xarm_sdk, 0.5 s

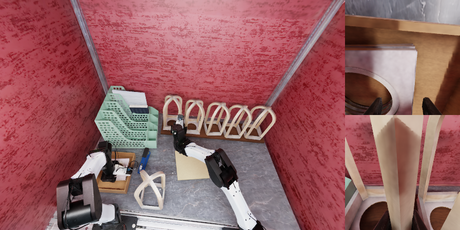R 577 41 125, 99 2 -16, 2 -100 -1, 21. L 205 381 39, 0 0 -100, -99 -12 0, 45. Camera -78 53 872, 69 4 -72, 9 -100 3
right.set_servo_cartesian([576.6, 41.3, 125.0, -176.4, -80.5, -2.5])
right.set_gripper_position(200)
left.set_servo_cartesian([205.2, 380.8, 39.0, -180.0, -0.3, -83.4])
left.set_gripper_position(437)

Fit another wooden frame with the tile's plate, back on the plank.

right.set_servo_cartesian([575.7, 40.1, 101.3, -175.7, -80.5, -3.1])
right.set_gripper_position(0)
left.set_servo_cartesian([205.3, 380.9, 39.1, -180.0, -0.3, -83.4])
left.set_gripper_position(439)
